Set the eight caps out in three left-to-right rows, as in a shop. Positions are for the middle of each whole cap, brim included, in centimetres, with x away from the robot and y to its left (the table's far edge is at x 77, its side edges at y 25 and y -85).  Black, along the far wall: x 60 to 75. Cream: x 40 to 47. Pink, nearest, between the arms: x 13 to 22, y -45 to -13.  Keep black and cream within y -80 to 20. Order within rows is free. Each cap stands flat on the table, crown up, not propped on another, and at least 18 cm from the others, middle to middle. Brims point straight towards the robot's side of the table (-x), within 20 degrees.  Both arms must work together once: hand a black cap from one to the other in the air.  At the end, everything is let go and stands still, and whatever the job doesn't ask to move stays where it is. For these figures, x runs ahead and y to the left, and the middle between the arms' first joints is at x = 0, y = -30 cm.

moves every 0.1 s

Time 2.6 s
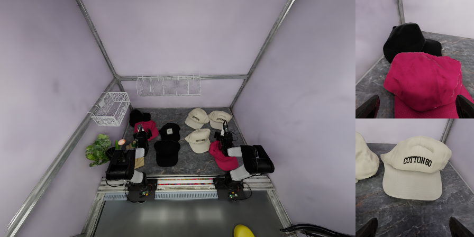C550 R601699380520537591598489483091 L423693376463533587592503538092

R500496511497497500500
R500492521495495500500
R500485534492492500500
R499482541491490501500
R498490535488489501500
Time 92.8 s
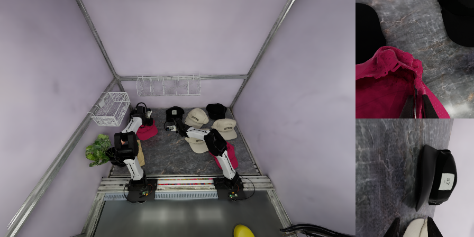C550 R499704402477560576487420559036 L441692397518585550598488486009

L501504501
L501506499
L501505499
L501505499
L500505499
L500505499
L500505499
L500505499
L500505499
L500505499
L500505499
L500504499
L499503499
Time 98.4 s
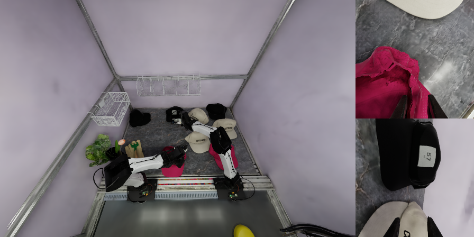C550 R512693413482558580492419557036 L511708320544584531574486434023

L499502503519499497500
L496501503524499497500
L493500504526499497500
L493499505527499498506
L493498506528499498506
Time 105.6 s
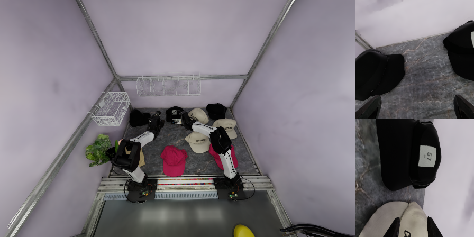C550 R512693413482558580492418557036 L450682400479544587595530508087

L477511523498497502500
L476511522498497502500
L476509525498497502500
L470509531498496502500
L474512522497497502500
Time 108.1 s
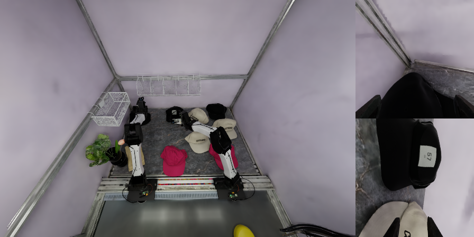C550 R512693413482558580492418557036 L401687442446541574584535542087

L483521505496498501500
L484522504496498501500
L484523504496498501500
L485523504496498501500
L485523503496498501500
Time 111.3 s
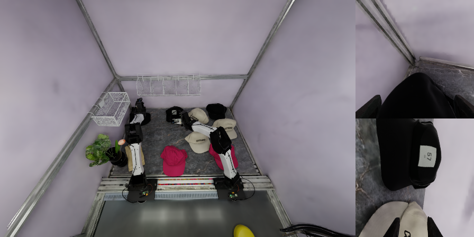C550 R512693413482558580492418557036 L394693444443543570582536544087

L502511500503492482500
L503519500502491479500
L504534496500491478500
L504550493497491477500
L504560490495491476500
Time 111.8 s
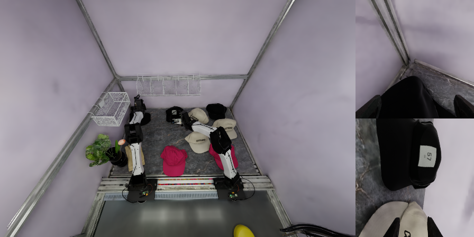C550 R512693413482558580492418557036 L396691445447548570583514553087

L503559490495491476500
L502552490496492482500
L500545490496494488500
L500550488493496492500
L501553488492498493500
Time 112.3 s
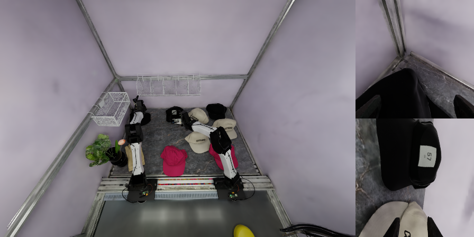C550 R512693413482558580492418557036 L396695445450552569581500559087

L502555487491499494500
L502556486490499495500
L502556486490499495500
L503556485489499495500
L503554485489499495500
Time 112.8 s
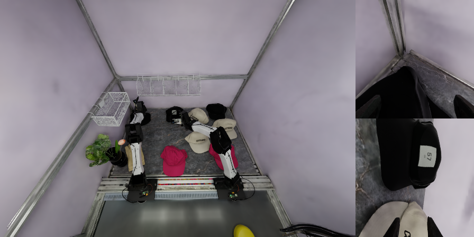C550 R512693413482558580492418557036 L396697445450551570581499559087

L502552485489499495500
L502552485489499495500
L502551485488499495500
L502550485488499495500
L502550485488499495500
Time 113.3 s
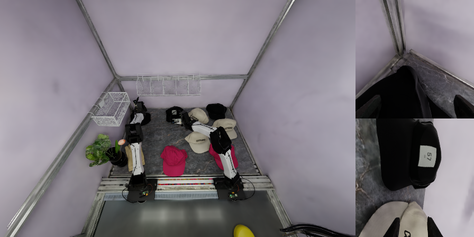C550 R512693413482558580492418557036 L396699445450551570581498559087

L502549486488499495500
L502544487489499496500
L501536489491500497500
L501525491493500497500
L501519492494500498500
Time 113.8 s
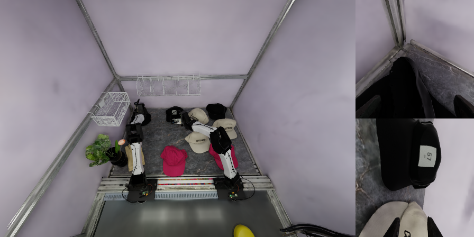C550 R512693413482558580492418557036 L396705444451554568580499560087

L500519492494500498500
L500519492494500498500
L502519494494500498488
L503519496494500498488
L506519500494500498466
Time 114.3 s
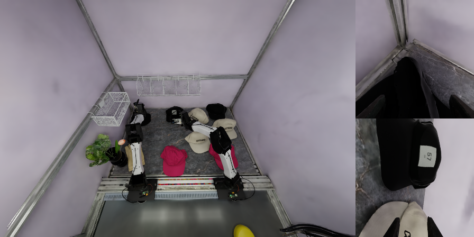C550 R512693413482558580492418557036 L395705443449555566579500561070

L510519505495501498472
L511519505495502498463
L513520504494502498477
L511519500494502498461
L506518497493501499472
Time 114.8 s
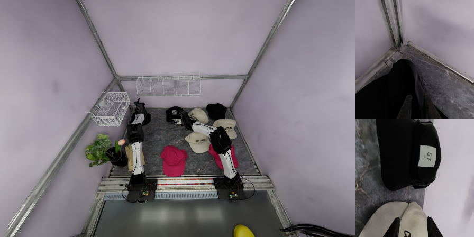C550 R512693413482558580492418557036 L397705447451555568579495561011

L504520494493501500488
L504521493492501501490
L503521493492501502491
L502521493492501502491
L507506498497501501491
L512492504502501500491
L516481508506501499491
L520470512510501498491
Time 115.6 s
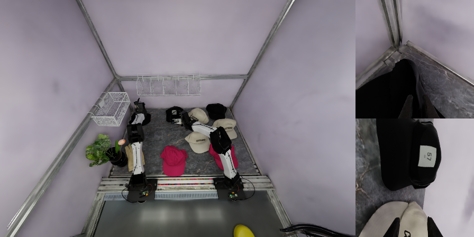C550 R512693413482558580492418557036 L397705447452555568579493561010

L521465514512501498491
L522461515513501498491
L520462514512501500491
L517463514511502501491
L514463513510502502492
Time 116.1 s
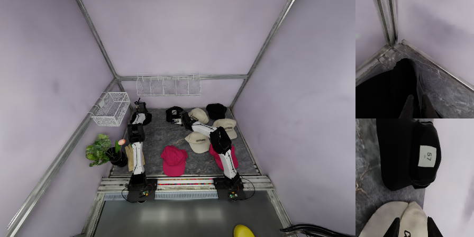C550 R512693413482558580492418557036 L400704448454555570578488561008

L512464512510502502492
L511464512509501503492
L511464512509501503492
L511464512509502503492
L510464511509502503492
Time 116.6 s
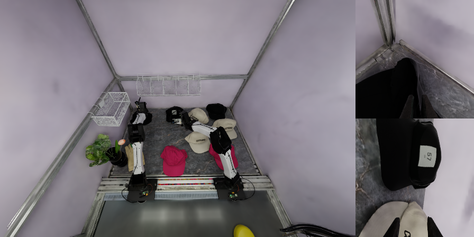C550 R512693413482558580492418557036 L402703449455554571578486561007

L507467509508501503493
L503469508507500503493
L502470507507500503493
L502470507507500503494
L500473506506500503494
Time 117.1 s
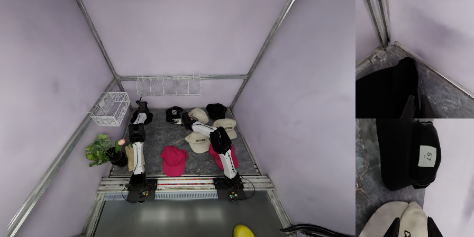C550 R512693413482558580492418557036 L405702450456553572579485559006

L497475504506499503494
L495477503505499503494
L494479502505499503495
L493481501504499502495
L495484501503499501495
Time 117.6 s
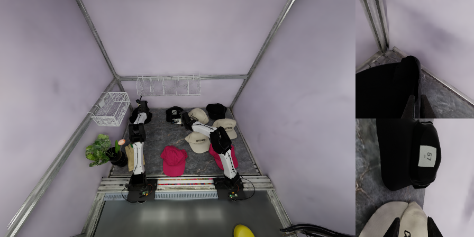C550 R512693413482558580492418557036 L405698451455549574580485559005

L497491500
L499496501
L500498501
hold
hold
hold
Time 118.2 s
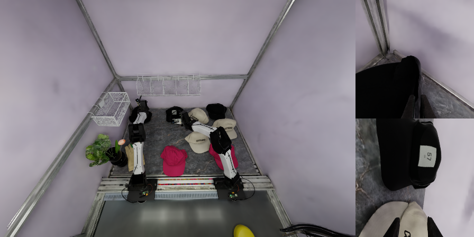C550 R512693413482558580492418557036 L404696451454548575580485559005

hold
L500502499
L501503499
L501503499
L511501491497498499495
L521499482496495498495
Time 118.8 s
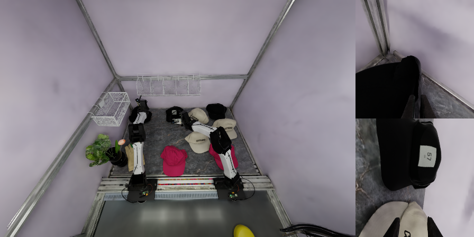C550 R512693413482558580492418557036 L405695450453549574579485560005

L527496472494493498495
L535493468494494497495
L536492467494494497495
L521500475494494498495
L516502474494498500495
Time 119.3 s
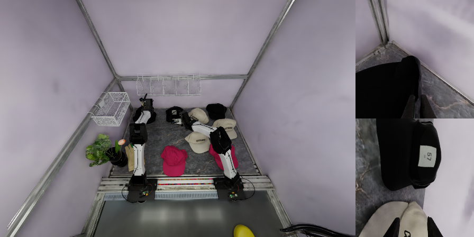C550 R512693413482558580492418557036 L420687442453552571577485562005

L518505471492502501495
L520504467491504501495
L523494467495511502495
L527491466498518502495
L531497474498524501495
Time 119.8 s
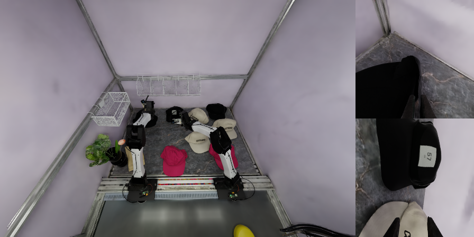C550 R512693413482558580492418557036 L426684428459557572583490555005

L531501487499526500495
L534508500499528498495
L535517503497529498495
L536521505496530498495
L536521506497531498495
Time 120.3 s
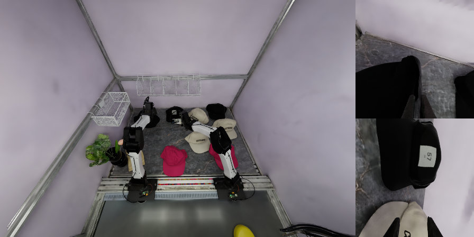C550 R512693413482558580492418557036 L438683428485557581596488527005

L536521508497531498495
L533524509497531499495
L531527513497530499495
L530530517497530499495
L528536520496529499495
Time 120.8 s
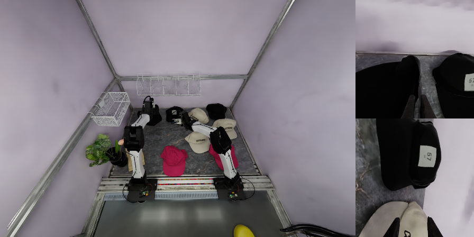C550 R512693413482558580492418557036 L449682433512555582599487493005

L527541519495528499495
R503499494497501503500 L522545516494523499495
R506497488494502506500 L517549513494519499495
R512495478490504511540 L511549506494513499495
R517489471486506515540 L506547501494508499495
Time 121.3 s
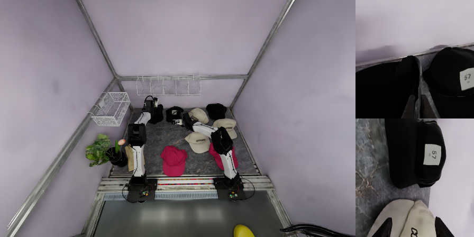C550 R514694410481562576497422562065 L455689440529556577595488473005

R519485468485508518533 L503543498494505499495
R518485467484509519513 L502539498495504499495
R517491465482509519507 L501540498496504499495
R516497463481508519500 L501543498496503499495
R517500462480508519500 L502546497495503499519
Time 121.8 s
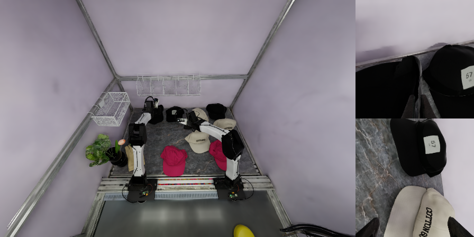C550 R521687399474569567521436574088 L455691440531556577595488471007

R517499461480508519500 L504550496494503499519
R516496462480508519500 L503547496499503503515
R514495462480508519500 L502546495503503507500
R514496461480508519500 L502544495506502511505
R514498460479508519500 L500533498510501513505
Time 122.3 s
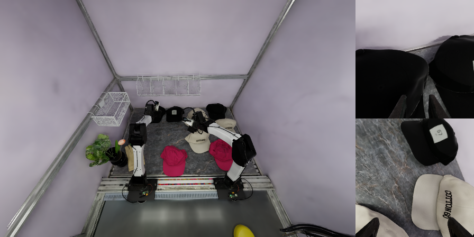C550 R529684386465575556541459581088 L454699439528554579595496470026

R514500460479507519500 L500521501514502514506
R513500460479507519500 L502514501516502515500
R512504460479507519500 L501510501516502515500
R511507460479507519500 L500507501517501515500
R507518468483506515500 L503495500513501511500
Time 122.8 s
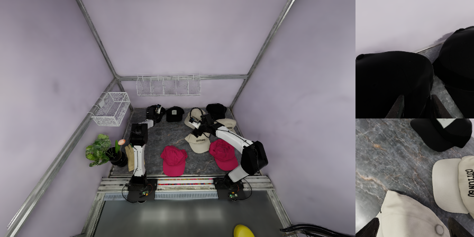C550 R536684374454577544557487582088 L455702440521543588594517469030

R503524476487504512500 L506488498508501507500
R498520486492501508500 L506488497504501504500
R496509494496500506500 L506486496502501502500
R495499500499500505500 L506491495
R496498501500500504500 L505497495
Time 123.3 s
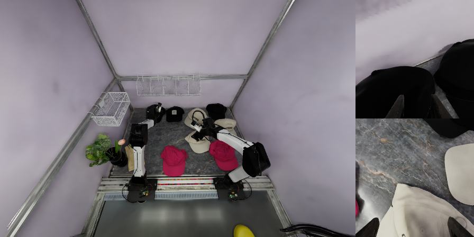C550 R537690369450577539560499580088 L456693440519537591593524471030

R497499500 L505502494497501501500
R498500499 L506504494496501501500
R498501498 L505503495496501500500
R499501498 L505502496497501500500
L505500496
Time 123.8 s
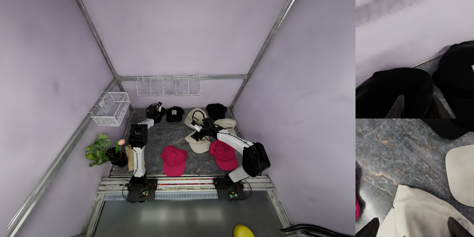C550 R536690369448577538560500580088 L457691439519538590593524471030

L505500497
L505501498
L504503498
L503505498
L503506498
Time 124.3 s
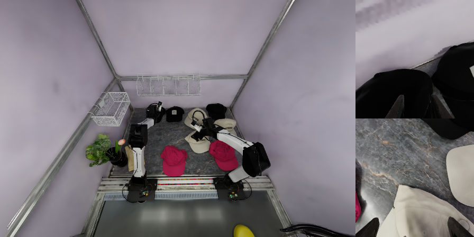C550 R536690369448576538559501580088 L457689439519538590593524471030

L503506498
L503505498
L503504499
L502504499
L501503499
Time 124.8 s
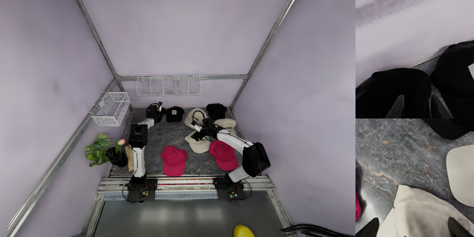C550 R536690369448576538559501580088 L458690439519539590592524470030

L500503500
L499503500
L500503500
L499502500
L499502500
L500502500
L499502500
L499502500
L500502500
L500502500
L500502500
L500502500
hold
L500502500
L500502500
hold
R500514501
R499527501500499499500
R500535497
R499535496
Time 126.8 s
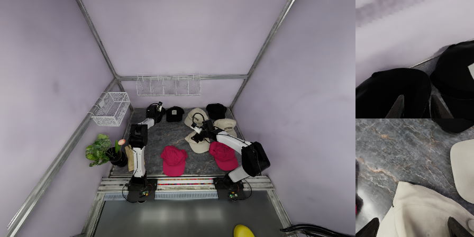C550 R537695367448576538559500580088 L458690439519539590592524470030

R499532496
R499525496
R500527494497499498500
R501529492496499498500
R502532489494499497500
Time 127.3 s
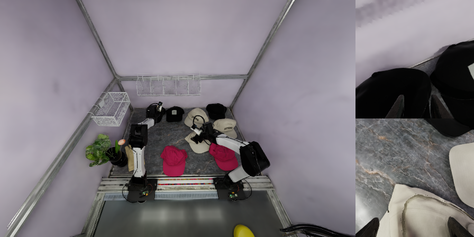C550 R536699368446572543559497580088 L458690439519539590592524470030

R503534487493499496500
R503534486492499496500
R504534485491499496500
R504535484490500495500
R504536483490500495500
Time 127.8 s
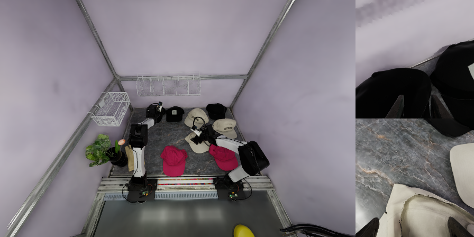C550 R536701368445570545559495580088 L458690439519539590592524470030

R505535483490500495500
R505533483489500495500
R505532483488500495500
R505532483488500494500
R505532483488500494500
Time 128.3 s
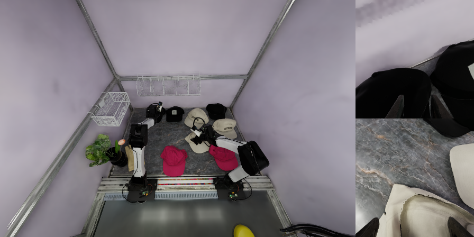C550 R536702368444569546559495580088 L458690439519539590592524470030

R505532483488500494500
R505528484489500495500
R504522485490500496500
R504516486492500497500
R503512488493500497500
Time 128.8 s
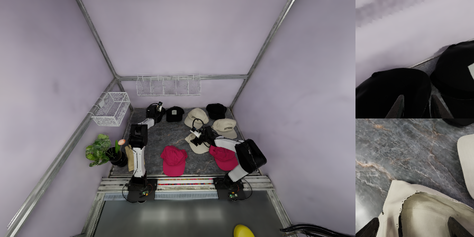C550 R537706367446572543559496581088 L458690439519539590592524470030

R503511489494500497500
R503511489494500498500
R503510490494500498500
R503510490494500498500
R502510488494500498487
